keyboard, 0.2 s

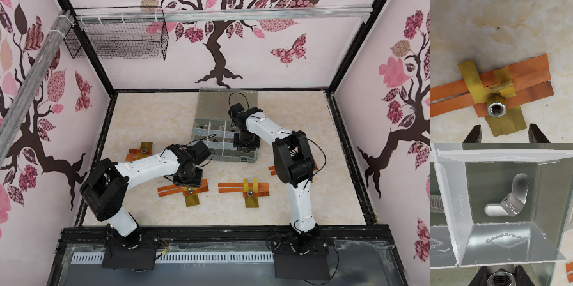R 118 936 549, 8 100 5, 99 -8 -10, 23. L -111 924 389, 4 100 7, 99 -3 -11, 40. Camera 995, -2 85 53, 100 2 0

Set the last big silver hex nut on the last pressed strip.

R> a1 r21 w2 i1 x13 L> d6 r20 w9 i1 x1
